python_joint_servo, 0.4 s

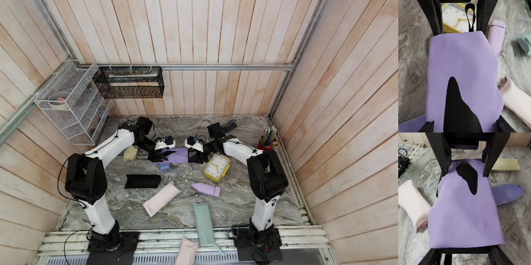R joints 23 106 73 -23 -53 -51, 340 -15 140, -1 86 -50, 100 1 -1, 52. L joints -16 107 87 -58 41 70, 338 89 144, -5 -68 -73, -100 3 4, 57. Camera -122 -52 880, 64 -2 -77, -2 -100 0
right.servo_j([0.406, 1.851, 1.269, -0.404, -0.916, -0.889])
right.gripper.move(0.052)
left.servo_j([-0.284, 1.864, 1.511, -1.019, 0.723, 1.224])
left.gripper.move(0.057)

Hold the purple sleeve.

right.servo_j([0.411, 1.847, 1.273, -0.391, -0.917, -0.895])
right.gripper.move(0.011)
left.servo_j([-0.289, 1.866, 1.516, -1.005, 0.748, 1.236])
left.gripper.move(0.054)
